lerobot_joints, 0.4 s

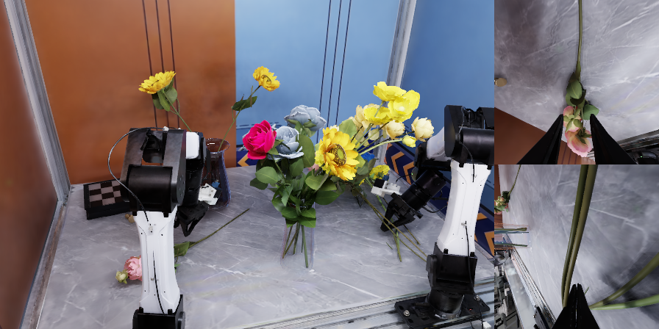R joints -24 106 61 -62 -35 -48, 265 -319 42, 3 63 -78, 31 -75 -59, 3. L joints -18 101 77 -63 -10 37, 324 232 95, 10 16 -98, -81 -56 -18, 39. Camera -512 271 721, 85 -21 -48, -24 -97 0
{"right_j1.pos": -24.1, "right_j2.pos": 106.2, "right_j3.pos": 60.7, "right_j4.pos": -62.2, "right_j5.pos": -35.3, "right_j6.pos": -47.9, "right_grip.pos": 3, "left_j1.pos": -18.3, "left_j2.pos": 101.5, "left_j3.pos": 76.7, "left_j4.pos": -62.9, "left_j5.pos": -10.1, "left_j6.pos": 37.4, "left_grip.pos": 41}

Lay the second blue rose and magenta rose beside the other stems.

{"right_j1.pos": -24.1, "right_j2.pos": 106.2, "right_j3.pos": 60.7, "right_j4.pos": -62.2, "right_j5.pos": -35.3, "right_j6.pos": -47.8, "right_grip.pos": 32, "left_j1.pos": -18.2, "left_j2.pos": 103.5, "left_j3.pos": 76.8, "left_j4.pos": -61.7, "left_j5.pos": -9.1, "left_j6.pos": 36.9, "left_grip.pos": 42}
